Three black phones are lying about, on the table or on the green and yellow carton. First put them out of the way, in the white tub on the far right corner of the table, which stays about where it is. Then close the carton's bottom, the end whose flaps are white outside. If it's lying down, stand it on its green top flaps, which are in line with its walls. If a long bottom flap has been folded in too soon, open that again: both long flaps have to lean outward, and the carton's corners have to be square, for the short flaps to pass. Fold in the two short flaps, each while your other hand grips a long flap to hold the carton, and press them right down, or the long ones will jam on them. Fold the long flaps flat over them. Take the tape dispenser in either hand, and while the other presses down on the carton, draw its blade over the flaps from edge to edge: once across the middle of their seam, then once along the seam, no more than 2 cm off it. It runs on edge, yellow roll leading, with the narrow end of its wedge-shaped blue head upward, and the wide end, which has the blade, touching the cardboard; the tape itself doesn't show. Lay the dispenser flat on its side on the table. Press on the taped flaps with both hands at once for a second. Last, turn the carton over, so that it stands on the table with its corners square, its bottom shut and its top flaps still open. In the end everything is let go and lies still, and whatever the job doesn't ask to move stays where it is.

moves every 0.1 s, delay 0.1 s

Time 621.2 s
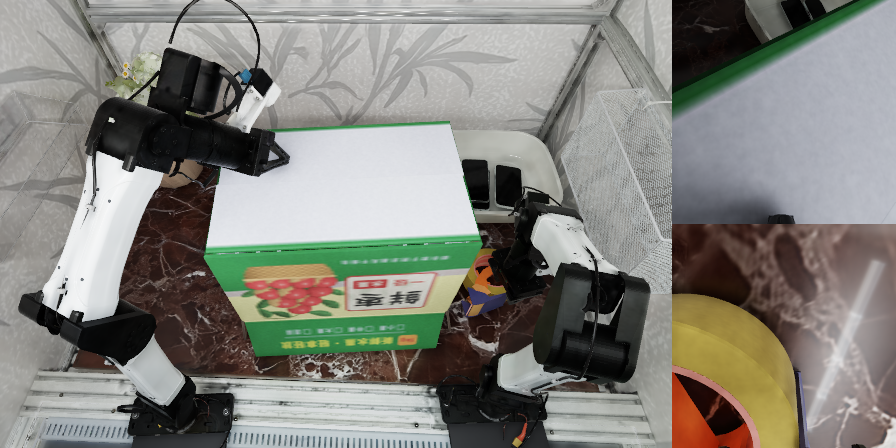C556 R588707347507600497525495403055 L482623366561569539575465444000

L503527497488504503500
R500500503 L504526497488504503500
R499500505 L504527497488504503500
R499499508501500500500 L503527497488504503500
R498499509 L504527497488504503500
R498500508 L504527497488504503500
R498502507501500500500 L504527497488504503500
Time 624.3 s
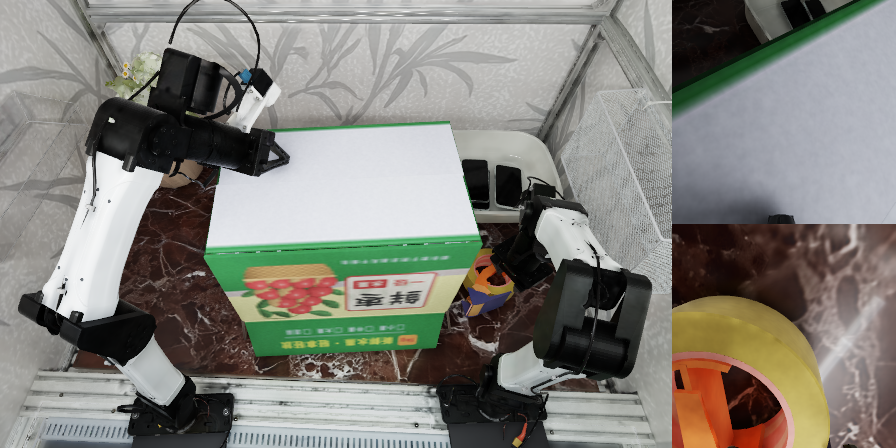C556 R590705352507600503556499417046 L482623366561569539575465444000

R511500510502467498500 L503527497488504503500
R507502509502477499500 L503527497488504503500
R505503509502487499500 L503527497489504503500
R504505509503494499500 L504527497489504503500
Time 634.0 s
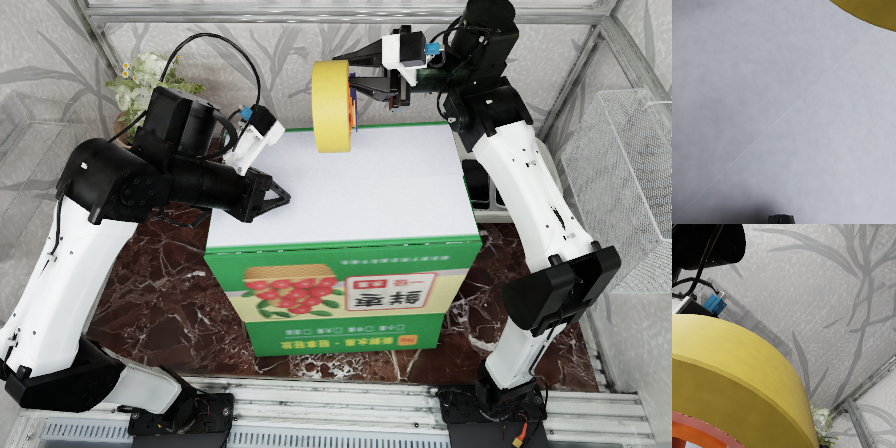C556 R500590372401492492499434575024 L484623345565569533568466435000

R498505507 L502522489489506505500
R498506507 L502522489489506505500
R498506507 L502522489489506504500
R498505506 L502522489488506504500
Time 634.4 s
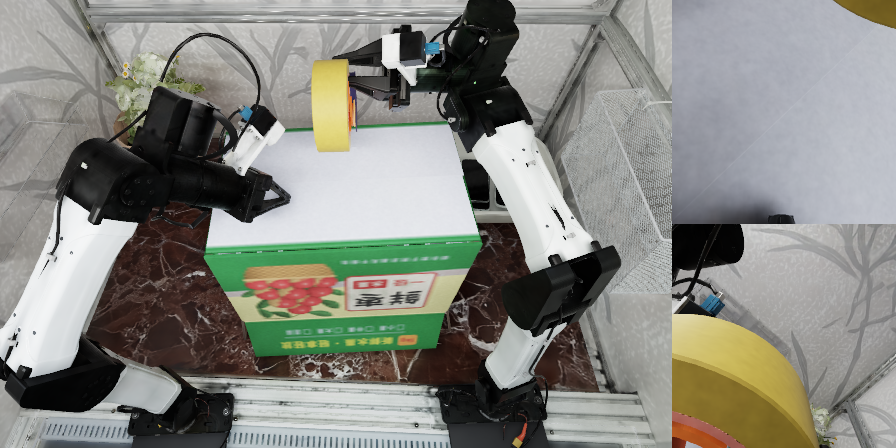C556 R500590372401492492500434575024 L484623345565569533568466435000

R499505505 L502522489488506504500
R499503503 L502522489489506505500
L502522489489506504500
L502522489489506504500
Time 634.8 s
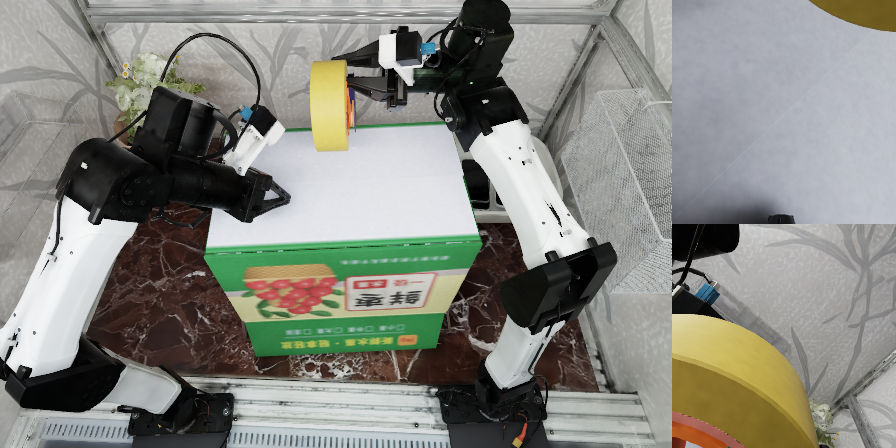C556 R499591374401492493500435576024 L484623345565569533568466435000

L502522489489506504500
L502523489489506505500
L502523489489506505500
R501502498502500500490 L502522489489506504500
R501506497503500501490 L502522488488506504500
R501516497503500501490 L502522489488506504500
R503521493504500501490 L502523489489506505500
R505513488505500502490 L502522489489506505500
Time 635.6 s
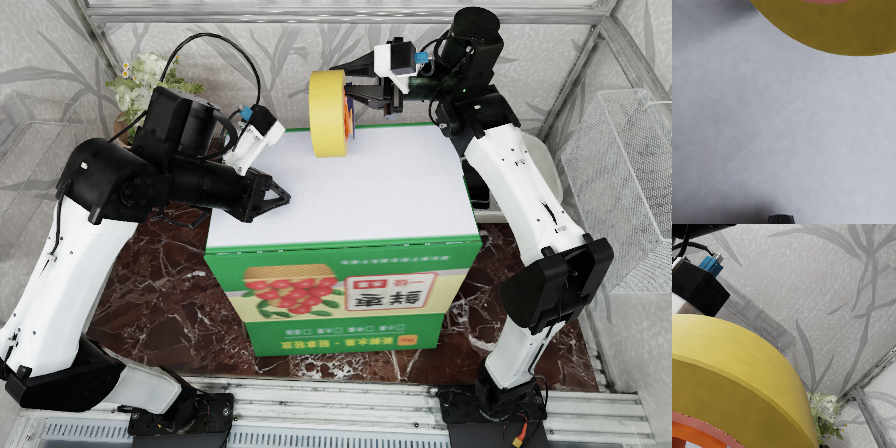C556 R499597375400493494500436577024 L484623345565569533568466436000

R504517490 L502522489489506504500
R501517493497498498490 L502522488489506504500
R500516496494498497490 L502522488488507504500
R500516492492497496490 L502522489489506504500
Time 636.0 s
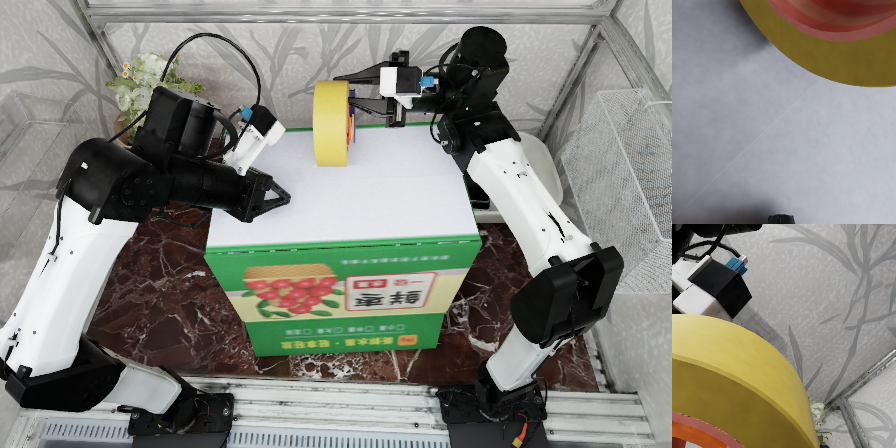C556 R500598373401490494503429570024 L484623345565569533568466436000

R501517485492495496490 L502522489489506504500
R503516472492493496490 L502522489489506504500
R505515461491490495490 L502522489489506504500
R505514452489488495490 L502522489489506504500
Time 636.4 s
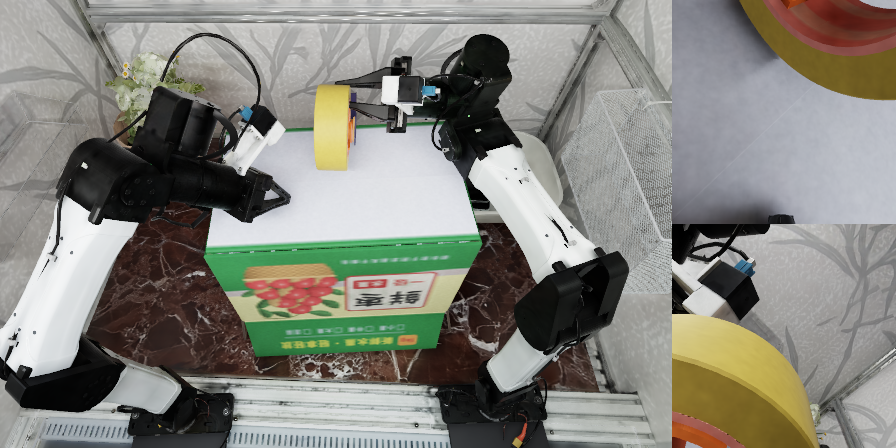C556 R501599370401489495505426568024 L484623345565569533568466436000

R504513447488487494490 L502522489489506504500
R503514446487489494490 L502522489489506504500
R503515446486490493490 L502522489489506504500
R503517446487492493490 L502522489489506504500
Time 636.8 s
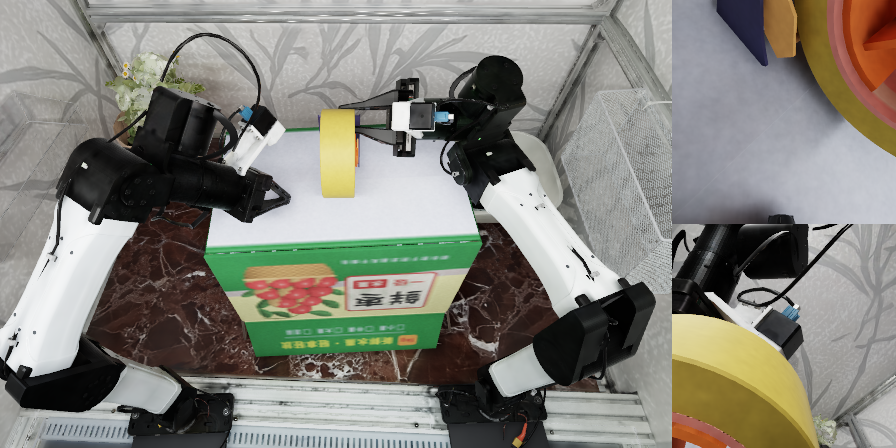C556 R502599357401489490501427568024 L484623345565569533568466436000

R503518446487493493490 L502522489489506504500
R503519448488494493490 L502522489489506504500
R503518451488495493490 L502522489489506504500
R502517454488495493490 L502522489489506504500
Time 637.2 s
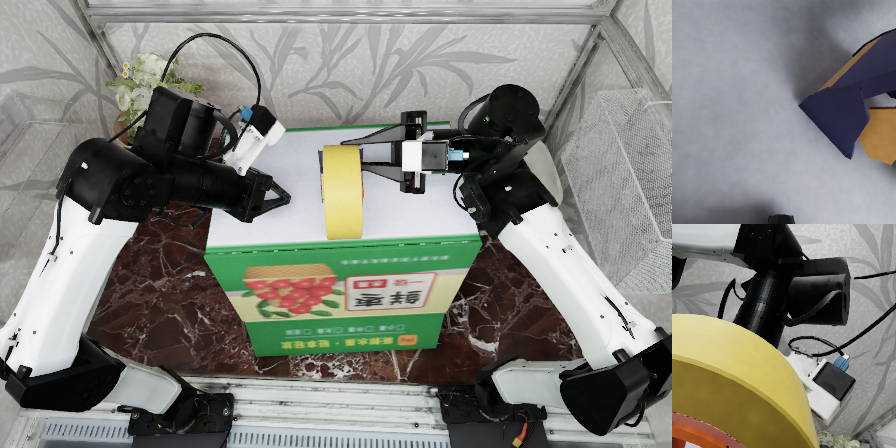C556 R503599340402489486498428569024 L484623345565569533568466436000

R502518455488496493490 L502522489489506504500
R502520454489497493490 L502522489489506504500
R502521457489497493490 L502522489489506504500
R501521469490497492490 L502522489489506504500
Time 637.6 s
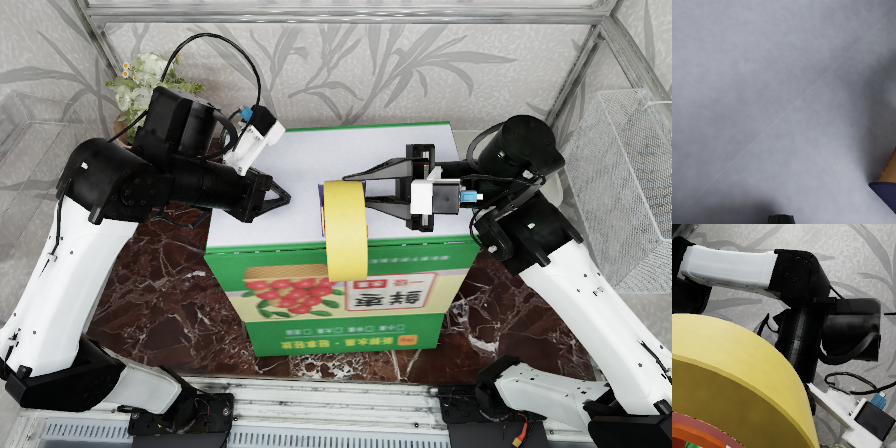C556 R504599325402489484497428570024 L484623345565569532568466436000

R500522475490497492490 L502522489489506504500
R499523480490498492490 L502522489489506504500
R499524478491497492490 L502522489489506504500
R500524478491495492490 L502522489489506505500
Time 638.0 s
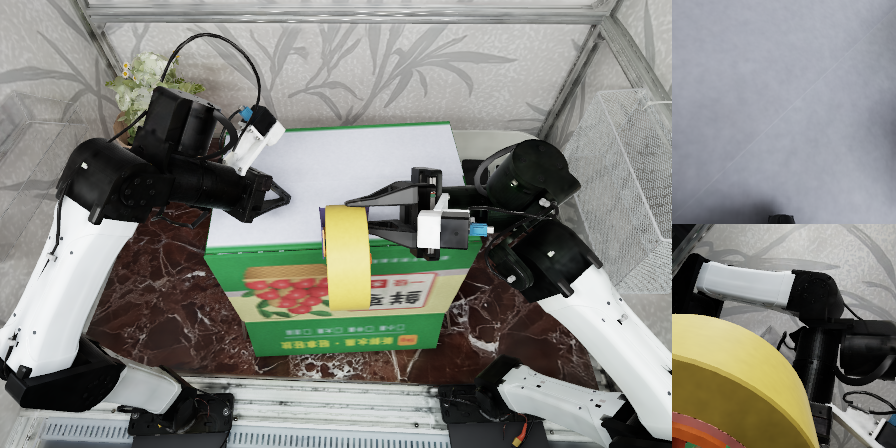C556 R504599317402488485498428569024 L484623345565569532568466435000

R499525482490495491490 L502522489489506505500
R498524486490495491490 L502522489489506504500
R498523488489495491490 L502522489489506504500
R499522487491495492490 L502522489489506504500
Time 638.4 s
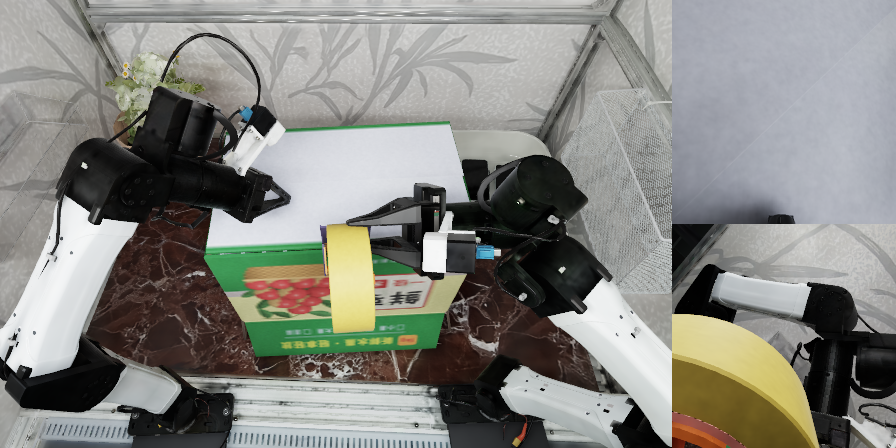C556 R505600312402488483497428569024 L484623345565569532568466435000

R499520486492494493490 L502522489489506504500
R501515486495495495490 L502522489489506504500
R504504487499496499490 L502522489489506505500
R506499488501497501490 L502522489489506505500
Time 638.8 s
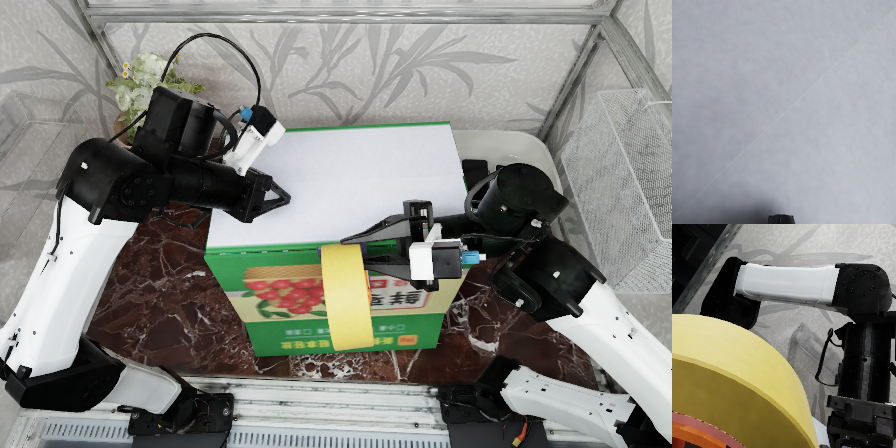C556 R503606309402494480489435575024 L484623345565569532568466435000

R506497489502497502490 L502522489489506504500
R505498491502498502490 L502522489489506504500
R504499491502498502490 L502522489489506504500
R504500491502498502490 L502522489489506504500
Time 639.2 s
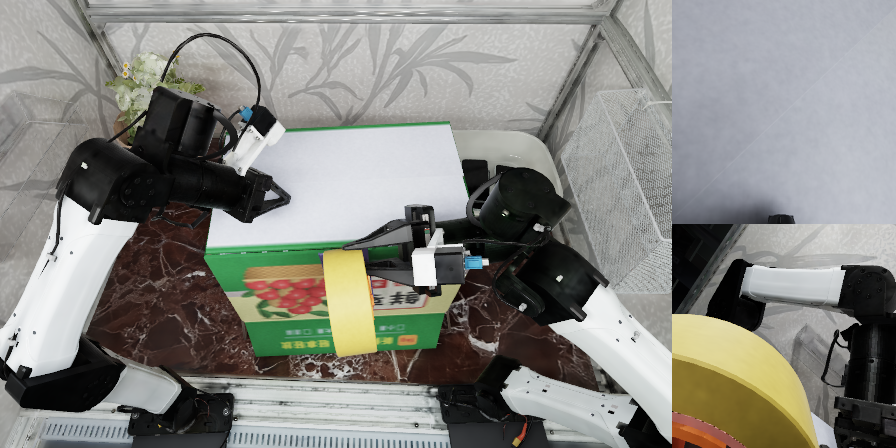C556 R504607308402494480488435575024 L484623345565569532568466435000

R500500500500500500490 L502522490489506505500
R500500500 L502522489489506505500
L502522489489506504500
R501497498 L502522489489506504500
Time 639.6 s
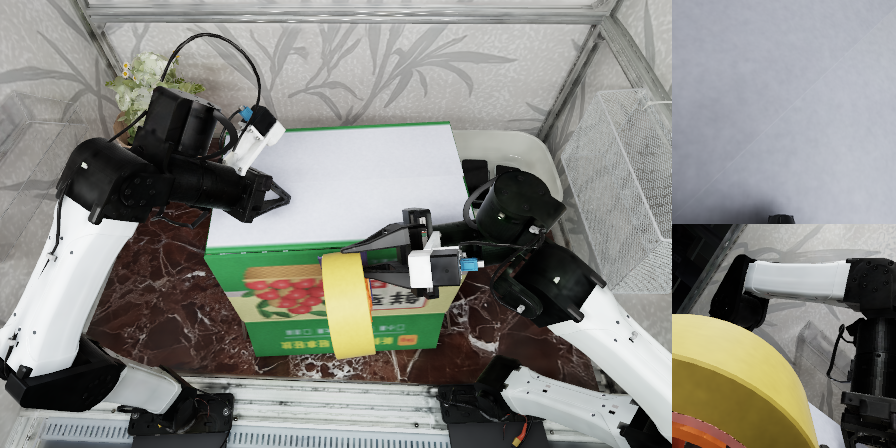C556 R503609308402495480488436576024 L484623345565569532568466435000

R502497497 L502522489489506504500
R502496496 L502522489489506504500
R502496496 L502522489489506504500
R502496496 L502522490489506504500
R502496496 L502522490489506504500
R502496496 L502522489489506504500
R502497496 L502522490489506504500
R502497496 L502522489489506504500
R502497496 L502522489489506504500
R502497497 L502522489489506504500
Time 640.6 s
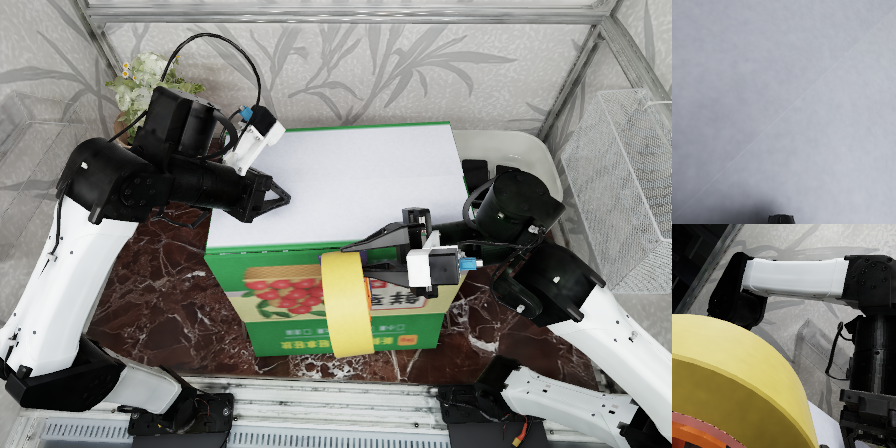C556 R503609308402495481488437576024 L484623345565569532568466435000

R501497498 L502522490489506504500
R501498499 L502522489489506504500
L502522490489506504500
L502522490489506504500
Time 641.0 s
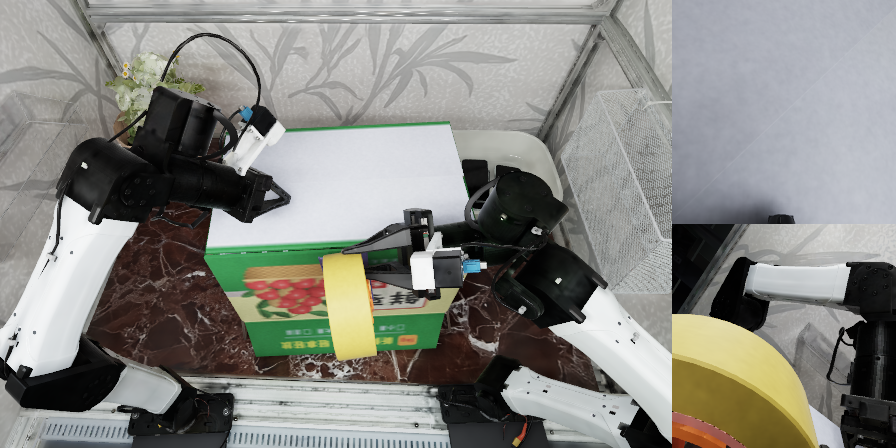C556 R504608307402495479488436576024 L484623345565569532568466435000

L502522489489506504500
L502522490489506504500
L502522490489506504500
R499498501499500499490 L500518490490505504500
R499496501498500498490 L499514491490504504500
R499485502497501497490 L501499493492503501500
R499474503497502496490 L503484494494502497500
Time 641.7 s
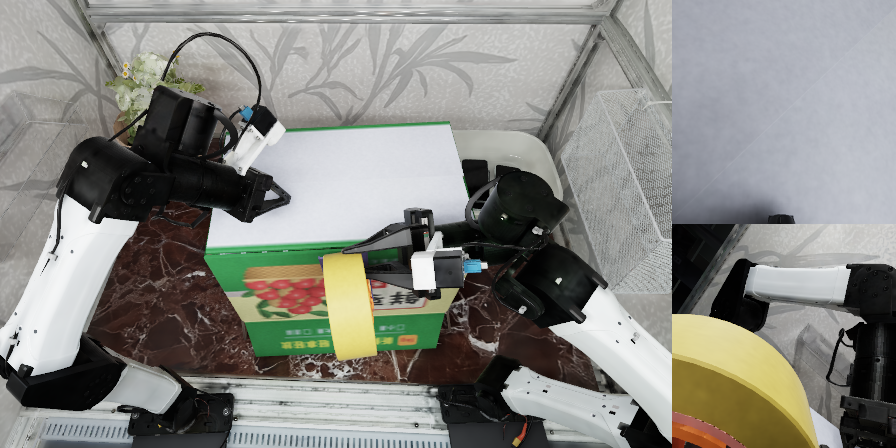C556 R504608307402494479488436575024 L484623345565569532568466436000

R499459508497508498490 L504470501493500486500
R499453512498513499490 L505456508493499475500
R501449523498524503490 L502447520492497463500
R504447533497533505490 L499442529491496455500
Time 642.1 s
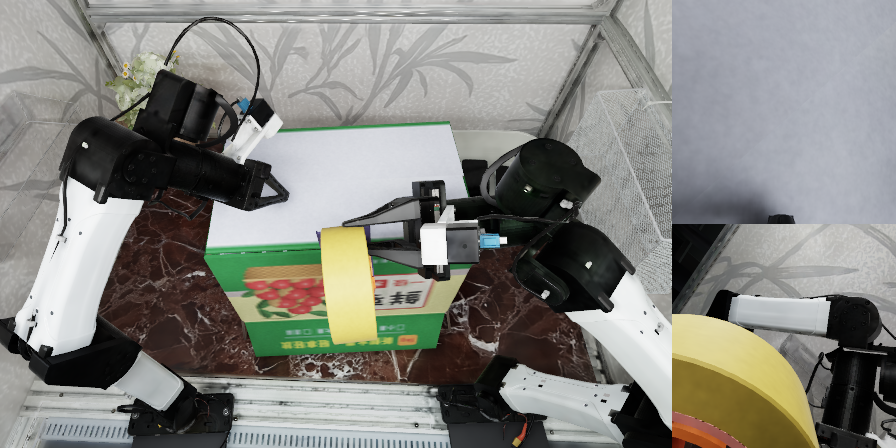C556 R504592308402492484493434575024 L483621347566570526570454446000

R510453544497542507490 L496445534491497452500
R515458553497548509490 L495447536493498451500
R519473560496551507490 L489447533496500452500
R522484564496552506490 L483441529501501454500
